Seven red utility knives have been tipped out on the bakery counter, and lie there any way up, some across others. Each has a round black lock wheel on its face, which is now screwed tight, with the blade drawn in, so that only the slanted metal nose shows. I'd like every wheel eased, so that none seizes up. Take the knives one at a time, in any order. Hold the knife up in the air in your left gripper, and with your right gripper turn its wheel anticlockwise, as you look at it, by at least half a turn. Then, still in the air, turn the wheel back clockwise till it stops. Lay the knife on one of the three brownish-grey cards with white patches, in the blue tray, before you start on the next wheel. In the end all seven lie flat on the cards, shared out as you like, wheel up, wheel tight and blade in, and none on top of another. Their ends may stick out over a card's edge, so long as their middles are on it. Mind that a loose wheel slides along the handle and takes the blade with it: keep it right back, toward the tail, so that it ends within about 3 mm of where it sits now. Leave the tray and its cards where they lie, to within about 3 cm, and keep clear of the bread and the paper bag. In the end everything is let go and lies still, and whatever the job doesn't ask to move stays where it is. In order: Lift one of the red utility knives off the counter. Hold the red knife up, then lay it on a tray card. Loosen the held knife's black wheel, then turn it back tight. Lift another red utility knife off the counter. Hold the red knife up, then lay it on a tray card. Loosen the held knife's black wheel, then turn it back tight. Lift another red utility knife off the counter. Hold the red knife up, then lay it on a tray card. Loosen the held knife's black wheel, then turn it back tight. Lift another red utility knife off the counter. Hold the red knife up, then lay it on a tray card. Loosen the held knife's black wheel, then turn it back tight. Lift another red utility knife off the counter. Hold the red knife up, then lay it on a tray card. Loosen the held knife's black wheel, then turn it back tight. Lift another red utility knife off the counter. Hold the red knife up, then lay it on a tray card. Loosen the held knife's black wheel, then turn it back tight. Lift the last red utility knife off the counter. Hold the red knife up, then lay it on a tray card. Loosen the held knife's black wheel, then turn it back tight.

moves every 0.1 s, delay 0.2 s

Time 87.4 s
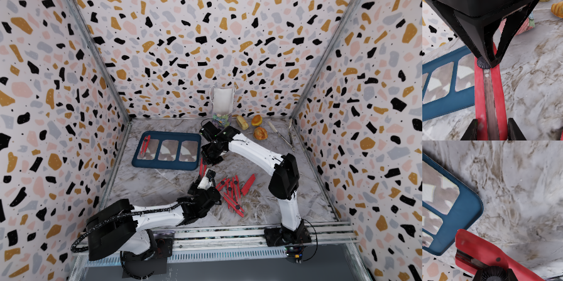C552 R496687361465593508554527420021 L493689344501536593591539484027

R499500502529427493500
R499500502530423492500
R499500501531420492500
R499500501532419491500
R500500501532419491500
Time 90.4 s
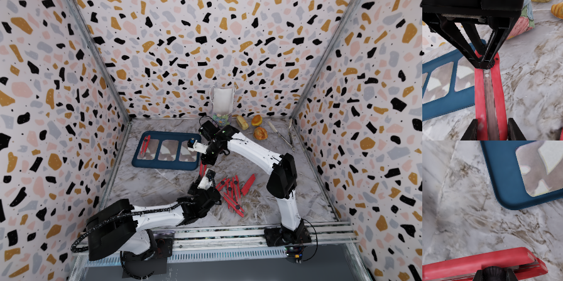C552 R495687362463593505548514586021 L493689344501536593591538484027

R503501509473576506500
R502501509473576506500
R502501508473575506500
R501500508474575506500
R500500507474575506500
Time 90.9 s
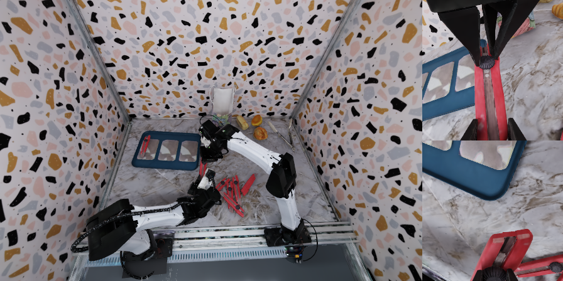C552 R496687362464593505593536509021 L493689344501536593591538485027

R499500507474575506500 L500502500
R499499507474575507500 L501502499
R497498506479562506500 L501502499
R495498504484550504500 L501502499
R495498505491532503500 L501502499
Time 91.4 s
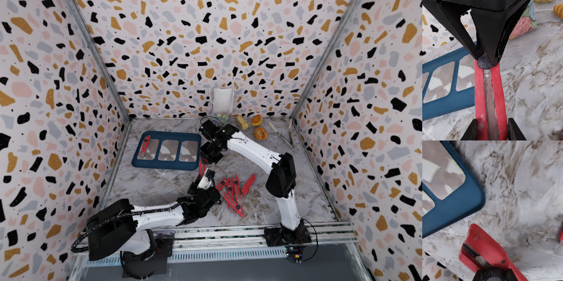C552 R496687361465593505562527426021 L493689344500536593591538485027

R496497507497520502500 L501502499
R496497508501511502500 L501502499
R495496508502508502500
R494496508503506503500
R494496508503505503500
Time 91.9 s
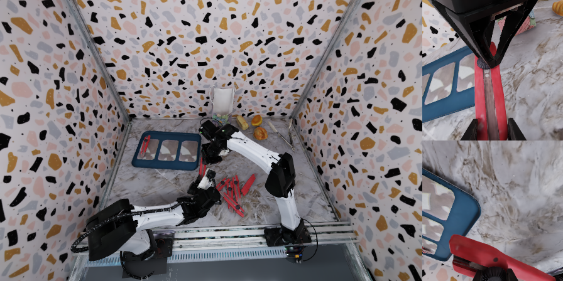C552 R496688361466594504542519411021 L493690344501536593590541484027

R494495508504504503500
R494495508504503503500
R494495508504502503500
R495495508504501503500
R496495508504501503500
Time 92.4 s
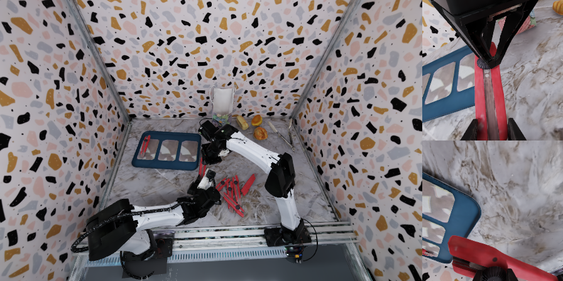C552 R496688361467594505539518410021 L492690344500536593590541484027

R496496507503500502500 L502500500
R496496506503500502500 L503500500
R497496506503499502500 L503500500
R497496505503499502500 L503500500
R497496505503499502500 L503500500
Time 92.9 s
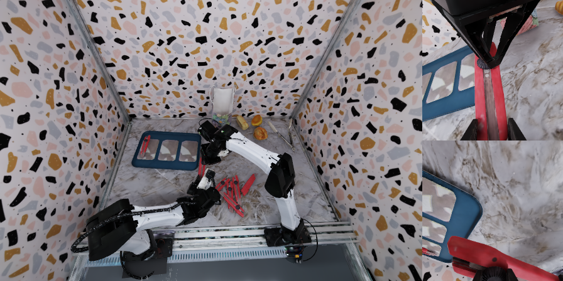C552 R495688361466594506538519410021 L492690344499536593590540486027

R497496505503499502500 L503500500
R498497505 L503500499
R498497504 L503500499
R498497504 L503500499
R498497504 L503500499
R498497504 L503500499
R498497504 L503500499
R498497504 L503500499
R498497504 L504500499
R498497504 L503500499
R498497504 L503500499
R498497504 L504500499
R498497504501502502539 L503500499
R498497503500505502539 L504500499
R501499498498504500523 L503500499
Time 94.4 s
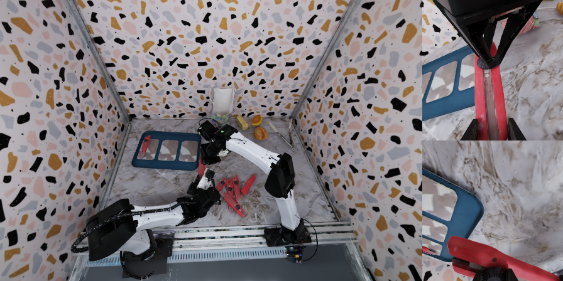C552 R493687362464593508537522410037 L492690344499536593591539486027

R506502490494502497500
R505502489495500497500
R505501489495500497500
R506500486495499497500
R507499482495499497500
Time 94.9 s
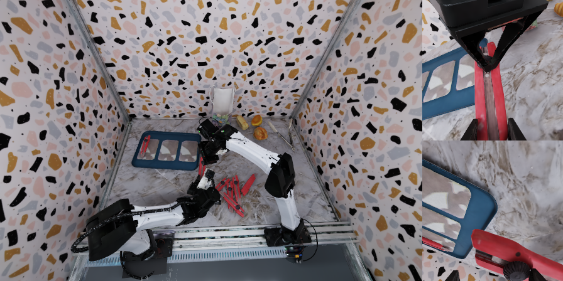C552 R492686365462592512532525409060 L492690344500536593591538485027

R510490481495498497500
R514480481496498497500
R520468481496498497500
R523457479496498497500
R534463484496497498500 L487504508499499497490
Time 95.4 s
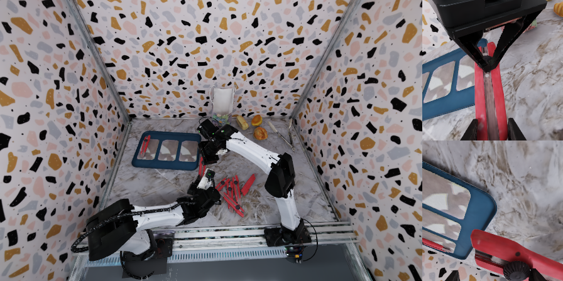C552 R493685364463592512531524408060 L493689344501535594591538485027

R550479486494497495500 L469507517499495494490
R567507480488497489500 L450506528500489491490
R570527476484495486500 L445500533502488487490
R564534471483494486500 L450493533504489485490
R558535463483488485500 L453491532506490485490
